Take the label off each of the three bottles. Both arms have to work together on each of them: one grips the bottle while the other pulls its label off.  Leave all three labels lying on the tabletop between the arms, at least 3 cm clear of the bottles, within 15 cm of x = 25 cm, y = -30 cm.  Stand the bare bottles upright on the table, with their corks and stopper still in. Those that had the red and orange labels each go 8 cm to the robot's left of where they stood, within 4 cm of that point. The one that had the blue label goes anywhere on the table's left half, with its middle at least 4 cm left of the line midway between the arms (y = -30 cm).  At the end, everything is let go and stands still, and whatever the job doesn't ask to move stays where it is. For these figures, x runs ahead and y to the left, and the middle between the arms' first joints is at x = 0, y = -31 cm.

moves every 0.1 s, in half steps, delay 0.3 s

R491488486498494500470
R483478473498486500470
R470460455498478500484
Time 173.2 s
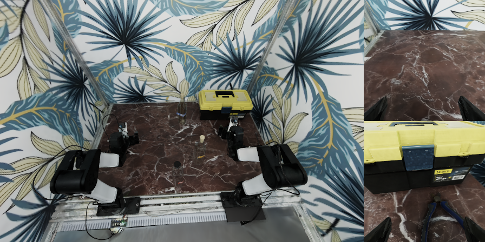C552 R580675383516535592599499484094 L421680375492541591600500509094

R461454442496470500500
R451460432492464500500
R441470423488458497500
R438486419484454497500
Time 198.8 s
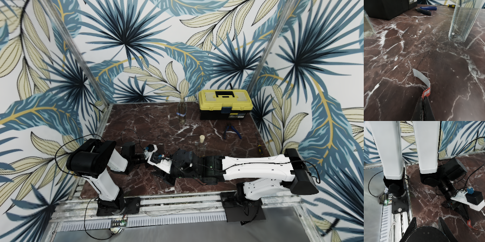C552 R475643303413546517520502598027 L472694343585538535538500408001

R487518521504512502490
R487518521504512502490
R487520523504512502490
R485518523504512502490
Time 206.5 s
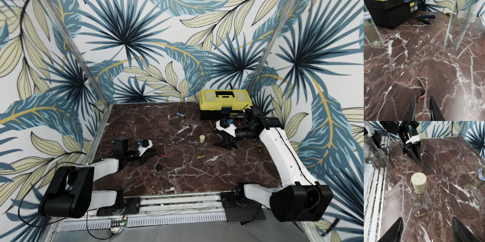C552 R542638338417553515515497599063 L468679341585539535538499408018

R495496488494498506500
R496496492
R498498496
hold
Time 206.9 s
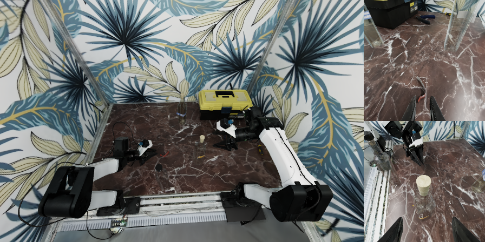C552 R541638336415551512514501599063 L468679341585539535538499408018

hold
hold
R480508503
R458514504
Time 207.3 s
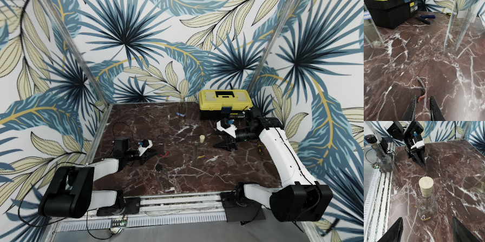C552 R541637336414550511514502599063 L468679341585539535538499408018

R442520507
R445520520504506498500
R454518534506512496500
R472512539506514496500
R476508537508512494493
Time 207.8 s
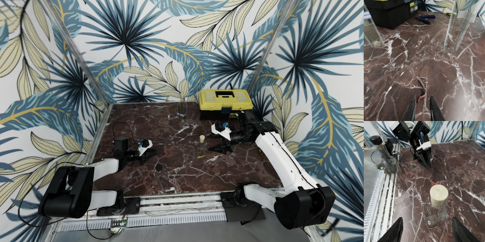C552 R534640332413549505509505599063 L468679341585539535538499408018

R480506533508512496493
R479510527508510496500
R483510525508510496500
R485506525510508496500
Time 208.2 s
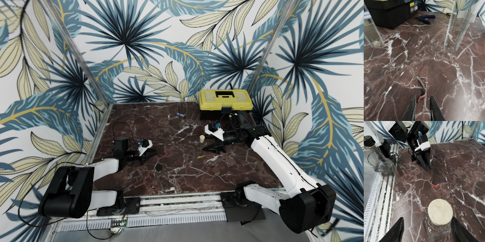C552 R528643334413549506510506599059 L468679341585539535538499408018

R487504525510508496493
R487506525510508496493
R487508523508508496500
R491506522508508496500
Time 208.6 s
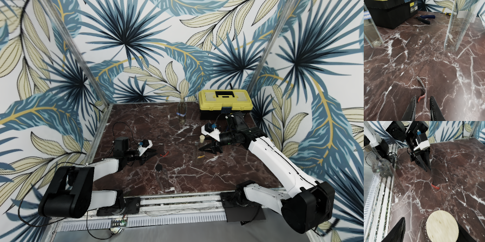C552 R525645335413549506511507599055 L468679341585539535538499408018

R495502522508508496500
R497502520508506496500
R499500520508506496500
R499500520508506496500
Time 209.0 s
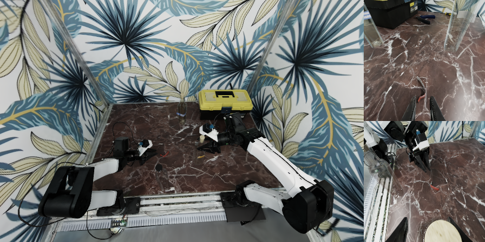C552 R524646335413549507512506599050 L468679341585539535538499408018

R499500518508506496500
R497500516506504496500
R499500512504504498500
R500500508
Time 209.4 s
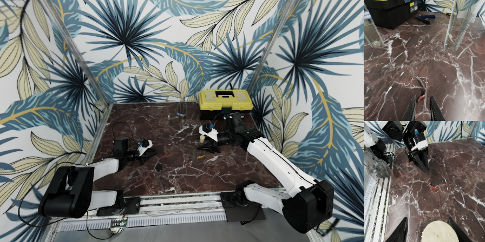C552 R524646336413549509513505599050 L468679341585539535538499408018

R500498504
hold
hold
hold
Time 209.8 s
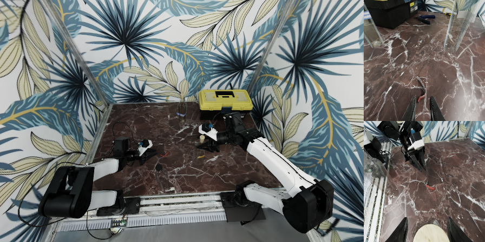C552 R523646338414550511514502599050 L468679341585539535538499408018

hold
R500500498500498500460
R500500498500498500460
R500500498500498500468
R500500498500498500473
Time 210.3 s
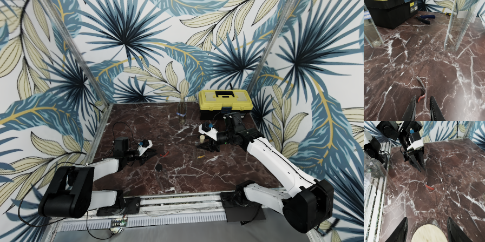C552 R523646338414550512515502599041 L468679341585539535538499408018

R500500498500500500474
R500500498500500500474
R494480502506496506490
R490458504512494511490
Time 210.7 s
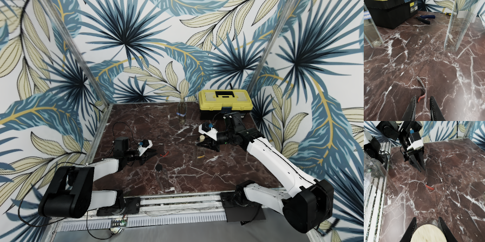C552 R523646338414550512515502599027 L468679341585539535538499408018

R488438503513494513490
R488418503515494513490
R477406525517500515490
R468402547519508515490
R459414570517516515490 L506496506500498498494
R454422586517524513490 L512494511502496496494
R460426582519524515490 L511492515502496496500
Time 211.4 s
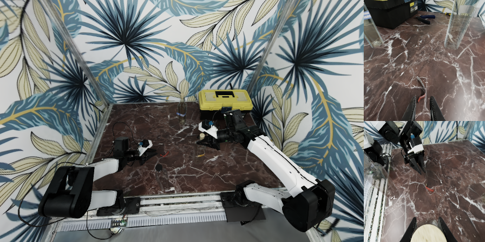C552 R522641339414550512515502599027 L468679341585539535538499408018

R460422590523526517490 L517492521502494494500
R458416596525528517490 L519490527502490494500
R455412598527528519490 L519490529502488494500
R451410604529530519490 L521486533504486494500
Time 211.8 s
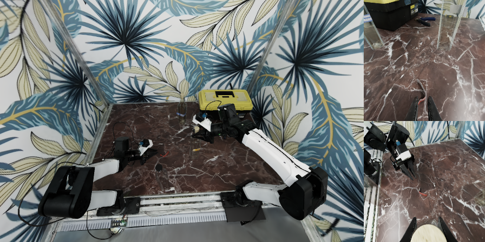C552 R517640347416552518524504597027 L469678342586537536539499408013

R453410606529532521490 L522484539504484492500
R455408602529530521490 L520486539504484492500
R455410606529532521490 L522482543506482492500
R453410610531534523490 L526476547508480490500
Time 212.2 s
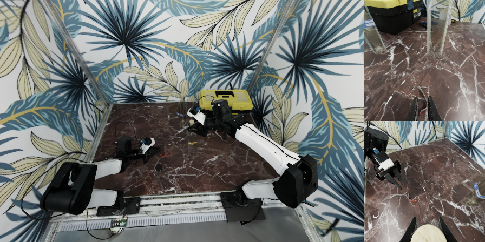C552 R512640358420553528536504593027 L472677344586535538541499409013

R460408596531530523490 L524478543508482492500
R460416592533528524490 L526472551508480490500
R462420590533528524490 L529466559511478488500
R469422575533520524490 L537462566513478487500
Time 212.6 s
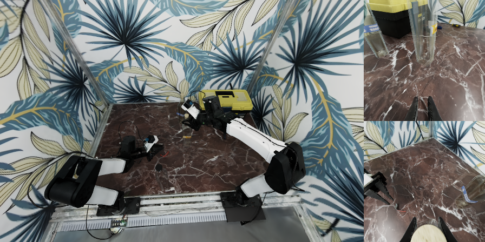C552 R506642370425554539548504588027 L477676348585532543546498411013

R475422559533514524490 L539458570515476485500
R484418543533510524490 L537456568517476485500
R486424535531508521490 L535456568517476487500
R489444528523506517490 L531458563517478487500
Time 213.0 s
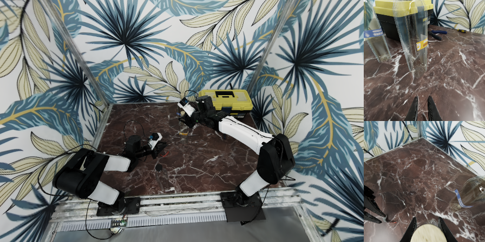C552 R503646378430554546556503583027 L482675353583529548551497414013

R493460522517504513490 L525464557515480489500
R493468518514504511490 L520470547510484490500
R493468518514504511490 L512476537508486492500
R495474516512504509490 L511478531508490494500
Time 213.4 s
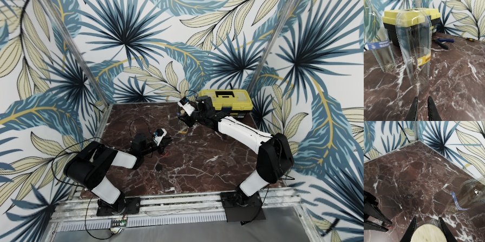C552 R503646379430552549558501581027 L488672359580523555557498418013

R497482514510504508490 L511484529508492494500
R497488512508504506490 L511488527506494496500
R499494512506504504490 L511488525506494496500
R500500510504504504490 L511484523506494496500
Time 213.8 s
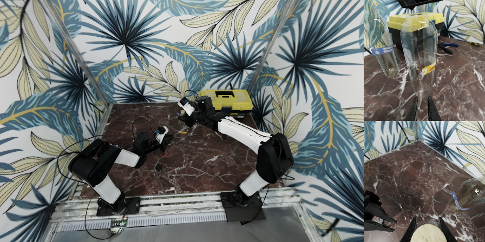C552 R503646379430552549558502581027 L491671362579520558560498420013

R502504508502506502490 L513486523506496496500
R502508508 L511488523506496496500
R502508508 L509490520504496496500
R502508508 L505488516504496496500
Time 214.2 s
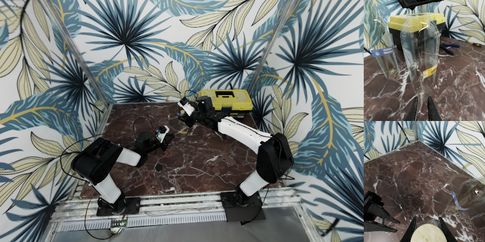C552 R503646379430552549558502581027 L492671364578520559560499420013

R502508508 L505486516506496496500
R504508506 L505486516506496496500
R504508506 L505486516506496496500
R504508506 L503488512504496496500
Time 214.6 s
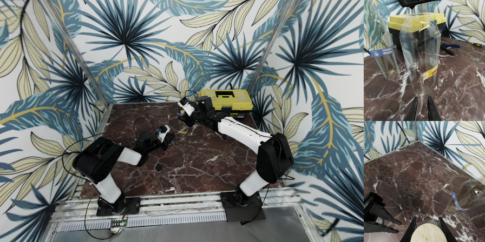C552 R503646379430552549558502581027 L492671364578520559560498420013

R504508506 L502492508
R504508506 L500496504
R504508506
R504508506
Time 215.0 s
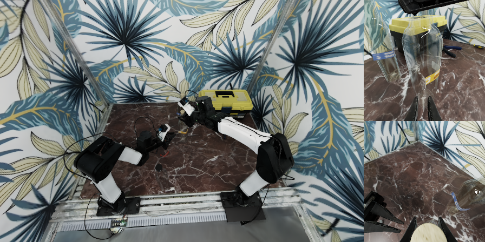C552 R502646380430551549558502581027 L493670366578518560561499421013

R502508506
R502508506
R502508506 L512504501
R502508504 L522506501
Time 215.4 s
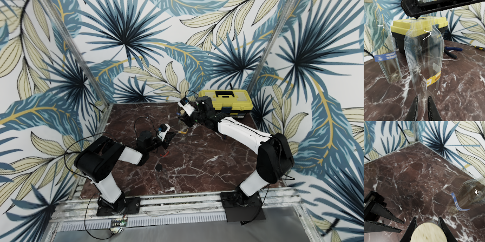C552 R502646380430551550558502581027 L493669366577517561562499422013

R502508504 L530508507
R502508504 L527506513
R502508502 L519504517
R502508502 L515502517
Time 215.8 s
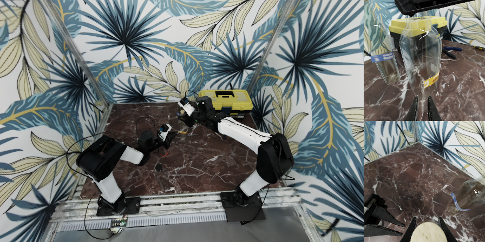C552 R502646380430550550559502581027 L495670366578518560561499421013

R502508502 L510502510
R502508502 L508502508
R502508502 L504502504
R502508502 L502504502
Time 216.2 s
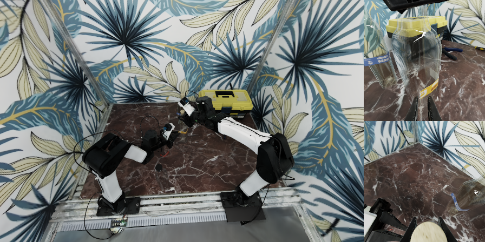C552 R502646380430550550559502581027 L499671369578517560561499421013

R502508502
R502508502
R502508502
R502508502
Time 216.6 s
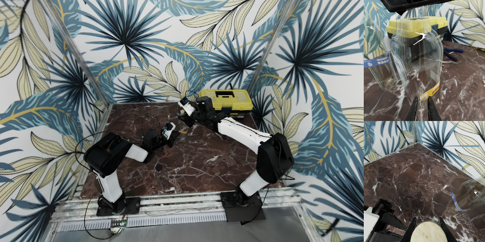C552 R502646380430550550559502581027 L500671369577517561562499421013

R502508502
R502508502 L502502500500500502487
R502508502 L502502500500500502487
R502508500
R502508500
R502508500
R502508500
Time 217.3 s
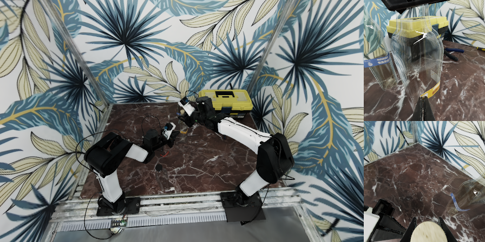C552 R502646380430550551559502580027 L500671370577517561562500422001

R502508500 L500502492500504500499
R502508500 L501502486
R502508500 L499502472500512500499
R502508500 L498502458500516502499
R502508500 L499502442500522502499
R504508502 L499502432498526502500
R506508504 L501502426498530502500
R508508506 L505502428498532502500
R510508508 L507500438500528502500
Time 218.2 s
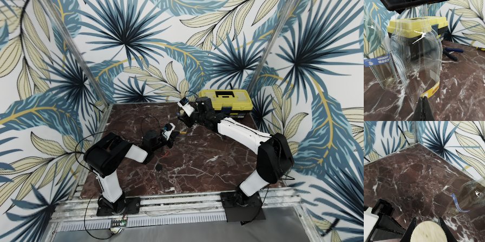C552 R501646379429550550558501581026 L499671368577517561562500422000

R510508506 L502494454502522500500
R508508506 L498492458504518500500
R506508504 L496492460504516500500
R506508504 L494490464504514500500
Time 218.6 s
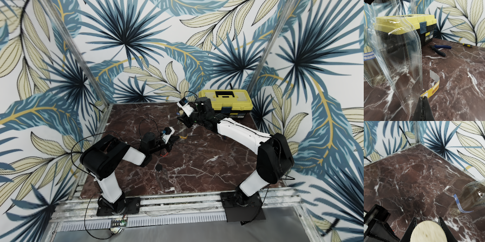C552 R501646379429549550558502581026 L500672361584518552553498415000

R506508502 L495486468506512500500
R506508502 L495486474506510500500
R504508502 L493488478506508500500
R504508502 L493490482504506500500
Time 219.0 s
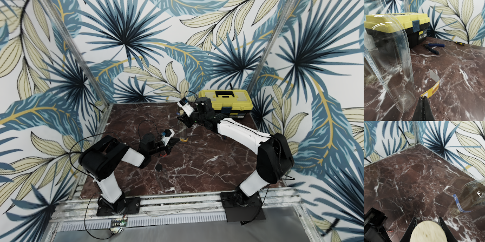C552 R501646379429549550559503581026 L500672357587518546548497412000

R504506502 L493492484504506500500
R504506502 L493490486506504500500
R504506502 L493490486506504500500
R504506502 L497490488504504500500
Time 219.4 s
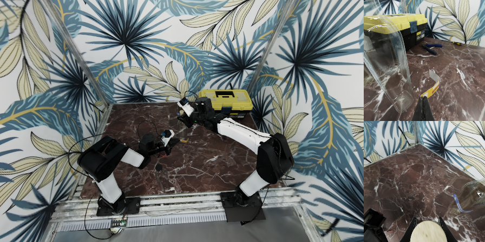C552 R501646379429549550559503581026 L500672356587518545546497412000

R504506502 L498492494
R504506502
R504506502 L498504498
R504506502 L498504500
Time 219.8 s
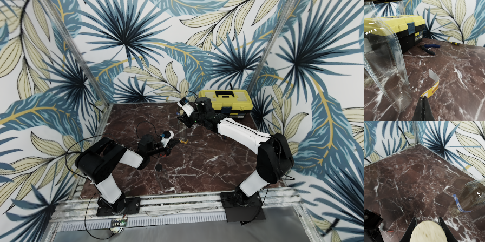C552 R501646379429549550559503581026 L500671354588517544545499411000

R504506502 L498504500
R504506502
R504506502
R504506502
R504506502
R504506502
R504506502
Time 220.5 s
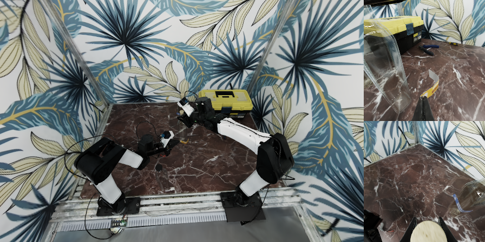C552 R501646379429549550559503581026 L500671354589517543544499410000

R500476508508500502490 L488504503500498502500
R493448514516498509490 L476508503500496504500
R491434516520498511490 L474510503
R489410518521498513490 L462516502498496506500
R487386517525498513490 L454520502496496508500
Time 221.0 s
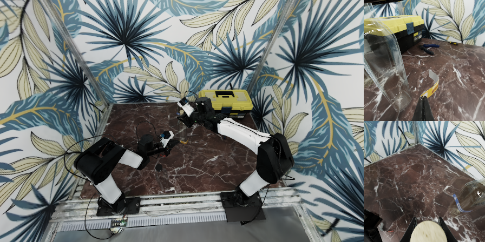C552 R501646379429549550559503581026 L499671354588518544545499410000

R494378498525496515490 L442526503495494512500
R497368476525494517490 L440528505495494512500
R497364444525490521490 L442534507493496512500
R492364446525490523490 L464530502494500510500
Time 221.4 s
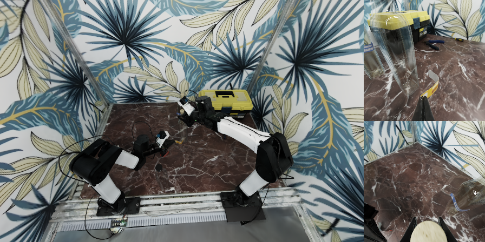C552 R503646381431551551560502580026 L491673355585521547549499413000

R491362430527488527490 L468530503494500510500
R476360447531486531490 L484520497496502506500
R468360458531484533490 L490514498
R461358474532484536490 L500508496
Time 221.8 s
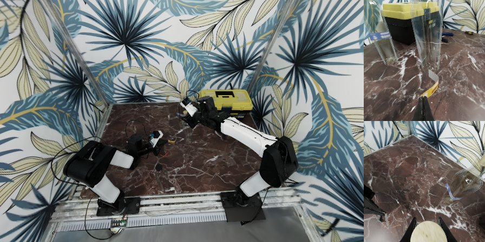C552 R508646377436557552563500577026 L482677357581527551554499416000

R461360482532484536490 L504504494
R461358482532484536490 L502504496
R461358482532484536490 L502504496
R464362454530484535490 L492514506498500504500
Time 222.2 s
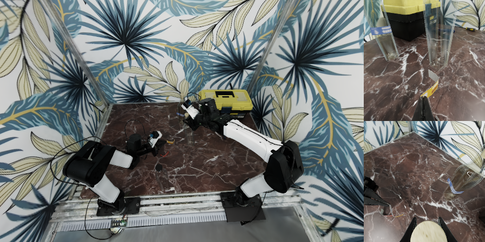C552 R509646374437558552563499577026 L480679358581529551554499416000

R469374431529486533490 L481524517496496508500
R475398437525490529490 L479526519496494508500
R481440435515494521490 L483532525494494508500
R485474439507498514490 L485534529494494508500
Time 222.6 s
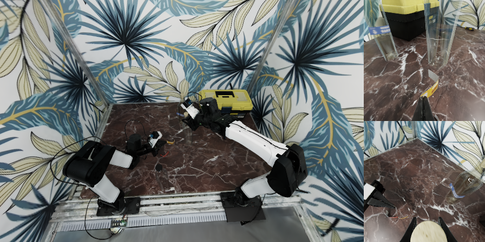C552 R507638369433552552561499580026 L480679357581530551553499415000

R486486449505500512490 L487530531496492508500
R489484441505502512490 L489532532496492506500
R489480439507504514490 L491536530496492506500
R492478454509506514490 L491530530498492506500
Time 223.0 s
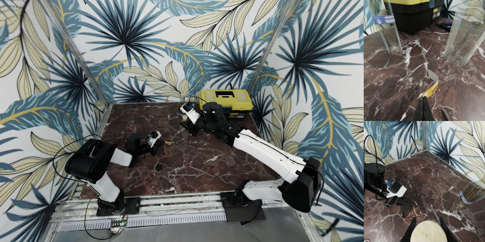C552 R504632354426546549555499583026 L476684360578535552556499417000

R492488460507506514490 L491530526502492504500
R489498467505508514490 L495532522506494502500
R491504484507508514490 L495532520506494502500
R488498499509506516490 L495526520506496502500
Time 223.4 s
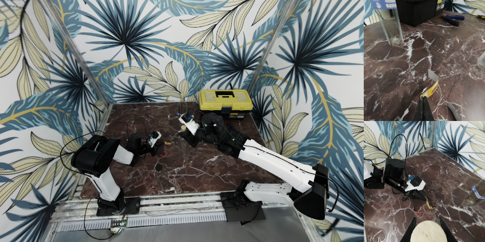C552 R503633344425546548553500585026 L476689361577538552557497418000

R489482518511508519490 L497506520508496500500
R487470521515508521490 L497500520508496500500
R489476518511506517490 L497498518508496500500
R491488512507504512490 L497498516506496500500
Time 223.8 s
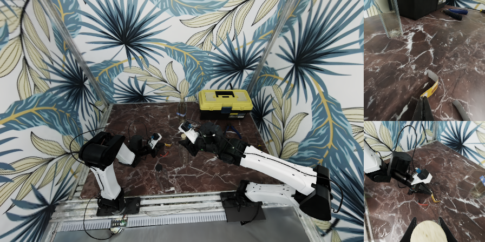C552 R504641338427550547554501584026 L475694362576540551557496418000

R494494508504502508490 L497500516504496500500
R494490508504502510490 L497502514
R494490508504502508490 L497502514
R496494508504502506490 L498500510
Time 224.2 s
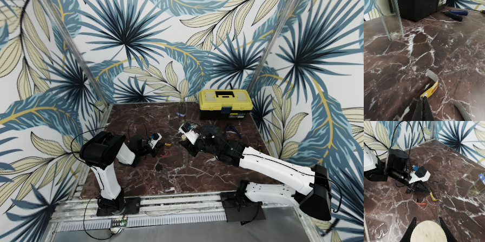C552 R504643339428550548555500583026 L475694362576539552558498418000

R496498506502502506490 L498498506
R496502506502502504490
R496504506502502504490
R498506506500502502490
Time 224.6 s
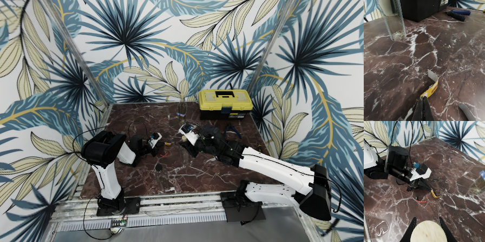C552 R504645338428551547555500583026 L475694364575538554559499419000

R498506506
R498506506
R498506506
R498506506
R498506506
R498506504
R496506504
R496506504
R498506504
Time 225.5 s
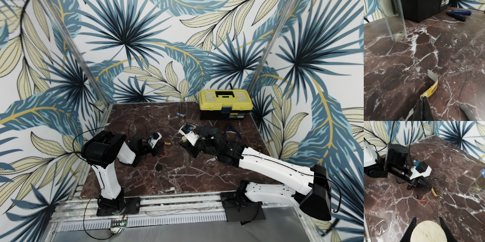C552 R505646338429552547555500583026 L475694364575538554559499419000

R498506502
R498506502
R498506500
R500506502
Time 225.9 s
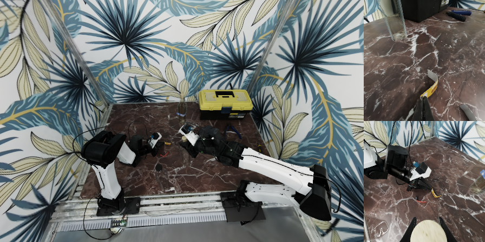C552 R504646338428551548556501583026 L475694364575538554559499419000

R500506500
R500506500
R500506498498500498524 L500500500500500500518
R502506498498500498524 L500500500500500500518
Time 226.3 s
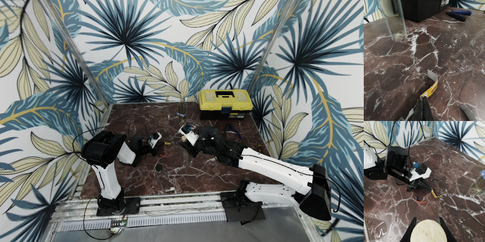C552 R504646338428550548556501583026 L475694364575538554559499419000

R502506498498500498521 L500500500500500500514
R506506496
R506506496
R506506496
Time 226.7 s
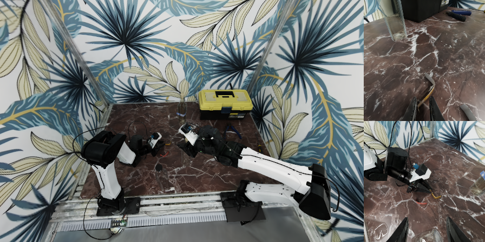C552 R504646339428550548556501583049 L475694364575538554559499419017

R508504492498500496515 L494490496
R512500491498500496515 L490480492
R529488481500500498508 L485454487
R543472474 L483432481
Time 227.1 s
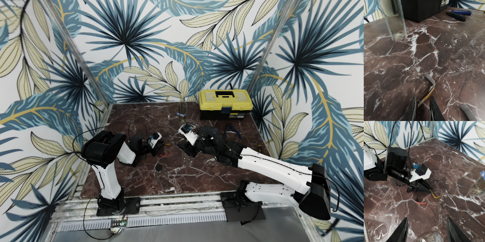C552 R504646339428550548556501583052 L475694364575538554559499419018

R560454461 L487426475
R570450453 L489436471494504502500
R577460476498504496500 L495476470490506502500
R582464502498508496500 L499502476488506503500
